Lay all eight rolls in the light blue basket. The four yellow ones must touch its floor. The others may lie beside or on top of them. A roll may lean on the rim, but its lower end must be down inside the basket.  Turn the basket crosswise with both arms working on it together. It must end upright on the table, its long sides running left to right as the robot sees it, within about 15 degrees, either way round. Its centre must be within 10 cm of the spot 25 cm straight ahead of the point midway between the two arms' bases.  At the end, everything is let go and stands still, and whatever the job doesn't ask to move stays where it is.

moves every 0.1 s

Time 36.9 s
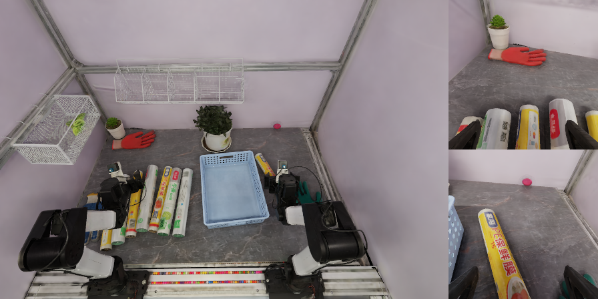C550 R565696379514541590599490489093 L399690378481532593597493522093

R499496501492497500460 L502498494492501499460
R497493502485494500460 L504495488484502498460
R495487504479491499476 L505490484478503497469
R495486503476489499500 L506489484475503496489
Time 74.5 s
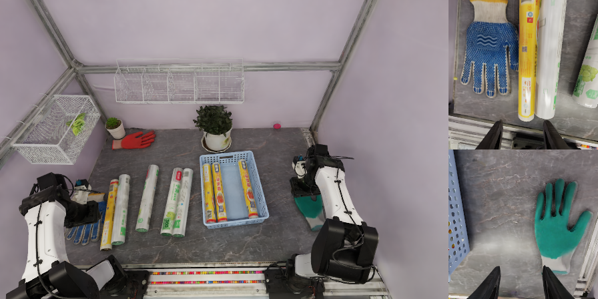C550 R576684350498598518600500508046 L386682326493597523598502521046

L501502505501502497500
L501501505501501497500
L501501505501501497500
L501501505
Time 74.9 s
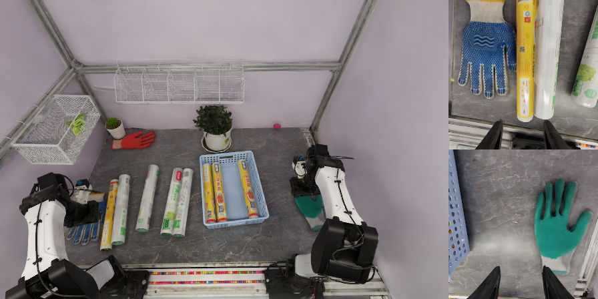C550 R576684350498598518600500508046 L387683326495597522598500520046

L500500504
L499499503
L499498502
L498499502
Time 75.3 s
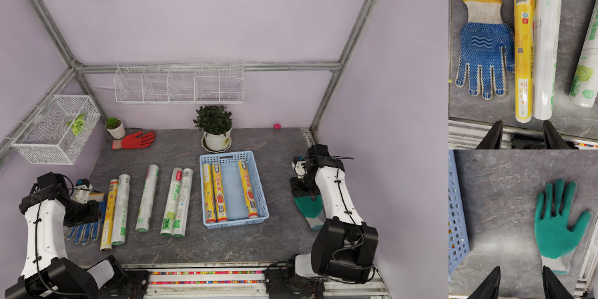C550 R576684350498598518600500508046 L387683327497597523598499520046

L499500502
L499500501
hold
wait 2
L500515500
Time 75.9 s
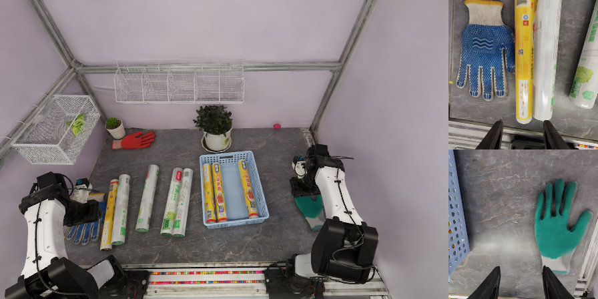C550 R576684350498598518600500508046 L387683327496597524598499520046

L501530500
L503544499499501500500
L504548499
L501546503
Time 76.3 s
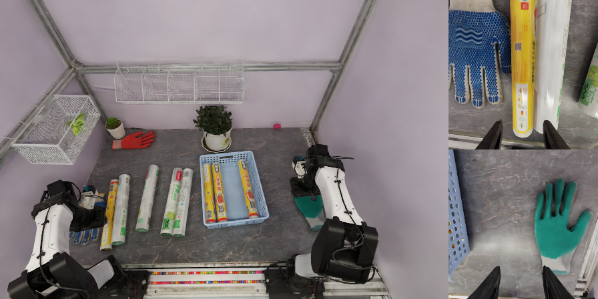C550 R576684350498598518600500508046 L388695326498598522598498520046

L499545504
L499544504
L499541504502501502500
L498534505502501503500
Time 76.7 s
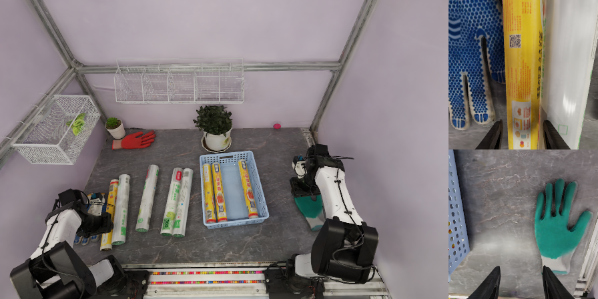C550 R576684350498598518600500508046 L388708326498597522598498520046

L498528504502501503500
L499521503
L500517501
L501514500
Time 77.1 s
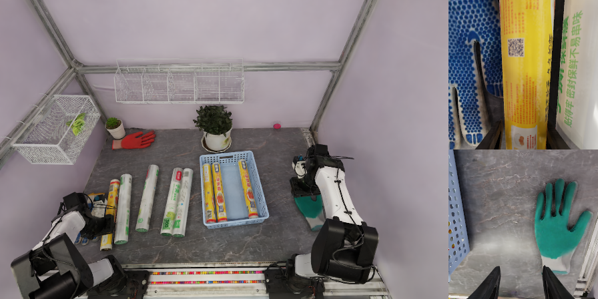C550 R576684350498598518600500508046 L387713327496597524598499519046

L502515497
L503512496
L504510495
L504507495498500500460
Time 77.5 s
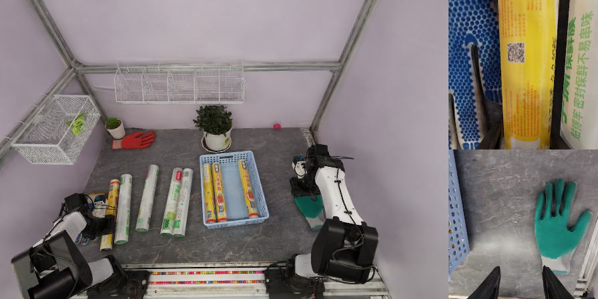C550 R576684350498598518600500508046 L387715328496597526598499519042

L504507494497500500460
L504507493497500500463
L504507493497500500462
L504507493497500500462
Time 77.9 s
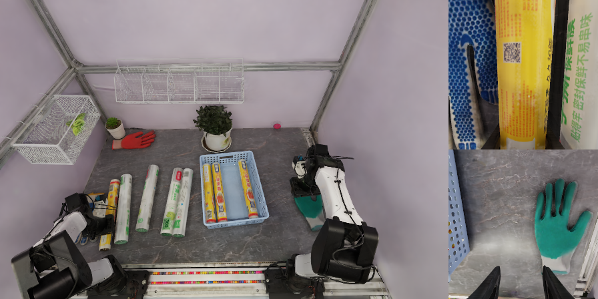C550 R576684350498598518600500508046 L386715329495596526598500519038

L504482493
L505458493
L519442499498502499490
L531435508499503500490
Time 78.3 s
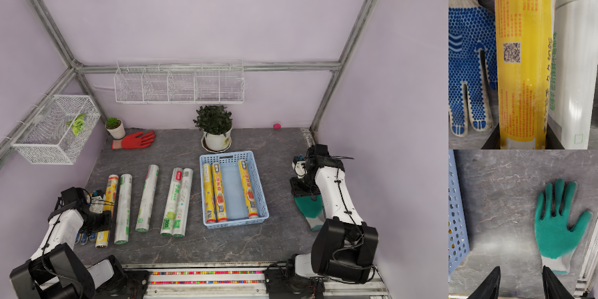C550 R576684350498598518600500508046 L389703330495596527599501516038

L548445508497504498490
L554453504494503497490
L540468498494499498490
L523477496496495500490
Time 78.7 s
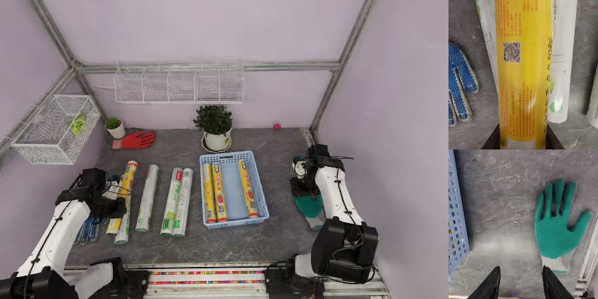C550 R576684350498598518600500508046 L406689335501596526600498504038

L506489493496492501490
L498493494497493502490
L497493498499496502490
L497492501501497502490
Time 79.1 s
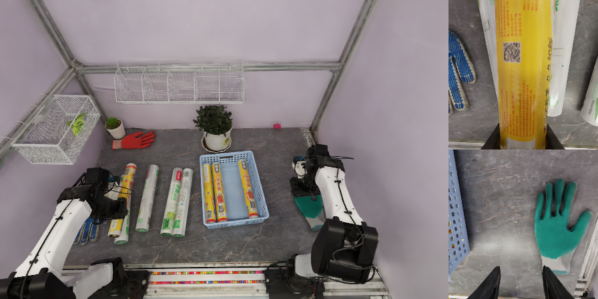C550 R576684350498598518600500508046 L407689333499597522600498509038

L497492502
L497492503
L497493503
L498495501
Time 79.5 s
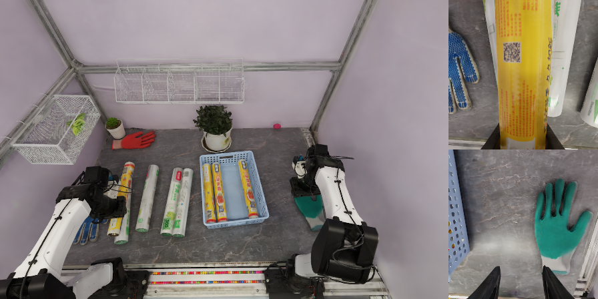C550 R576684350498598518600500508046 L407688334498597523599500511038

L499498500
hold
hold
hold
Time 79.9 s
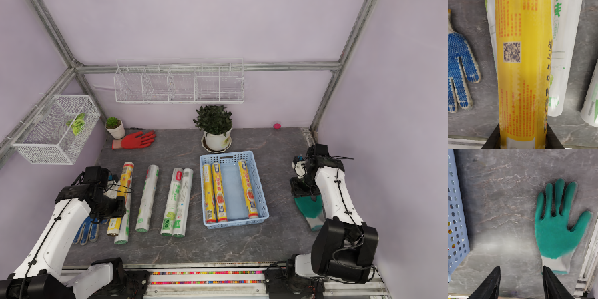C550 R576684350498598518600500508046 L406687333497597523599500511038

hold
hold
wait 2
L515500503
L529500506501500499490
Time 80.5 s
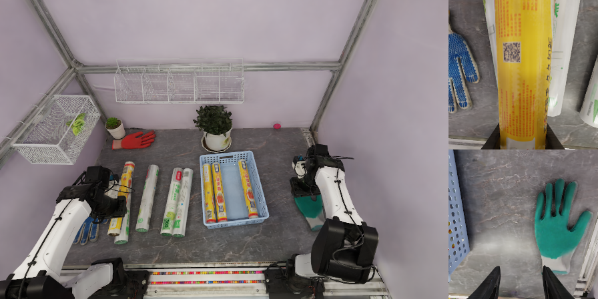C550 R576684350498598518600500508046 L409687334498597524600500509038

L540500509
L540500511502497499490
L538500514502494500490
L537500515503493500490
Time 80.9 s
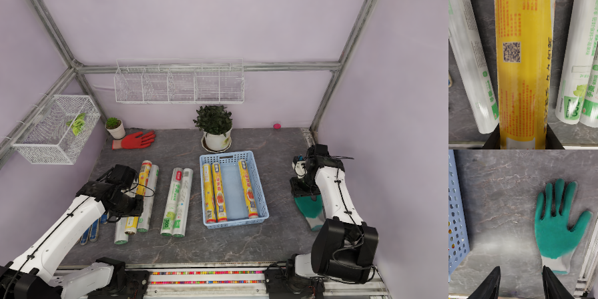C550 R576684350498598518600500508046 L424687335500597523600499504038

L537500517504492500490
L538500517504492500490
L538500517504493500490
L539500517504493500490
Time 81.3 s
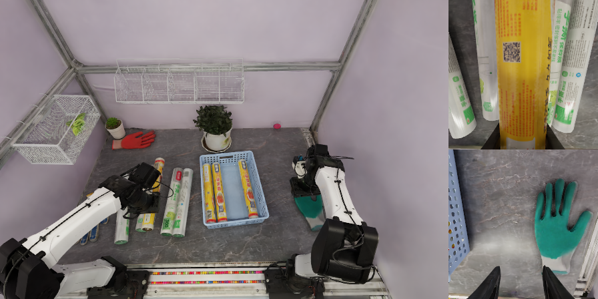C550 R576684350498598518600500508046 L438687338500597525600499505038

L538500516504493500490
L539500516504494500490
L538500516504494500490
L539500516504495500490
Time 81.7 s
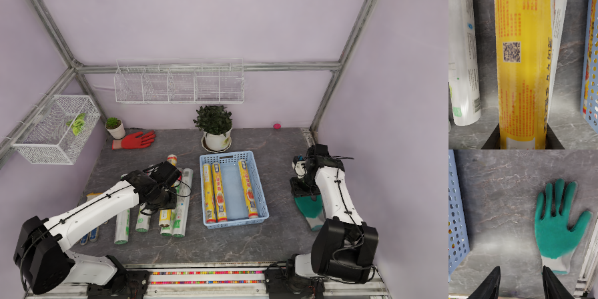C550 R576684350498598518600500508046 L452687342501596527600498506038

L539501516504495501490
L539502515504495501490
L538502515503496501490
L537503514503496501490
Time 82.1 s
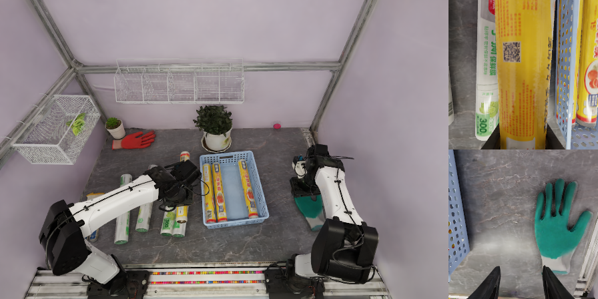C550 R576684350498598518600500508046 L466686345502596529600496507038

L537503514503496502490
L538504513503496502490
L537505511503497503490
L535505510502497503490
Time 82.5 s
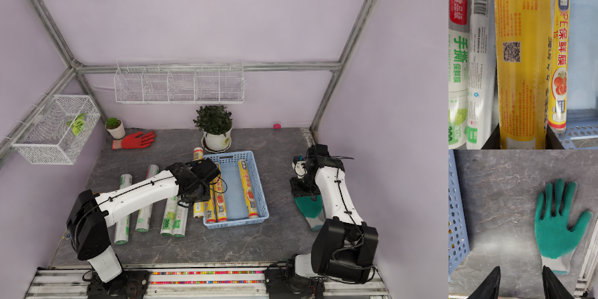C550 R576684350498598518600500508046 L481686349504595532599494508038

L534506509502497504490
L535507509502497504490
L534508507502497504490
L534509506502498504490
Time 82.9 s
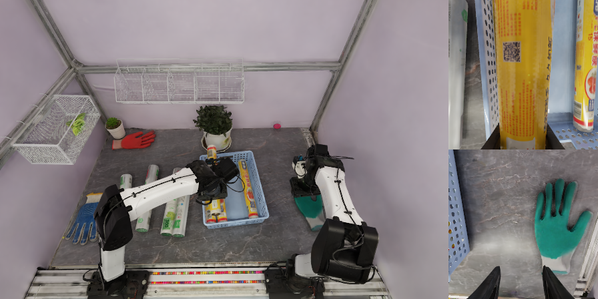C550 R576684350498598518600500508046 L495685351505594534599492508038

L533510506502498504490
L533510506502498504490
L533511506502498504490
L532512505502498504490
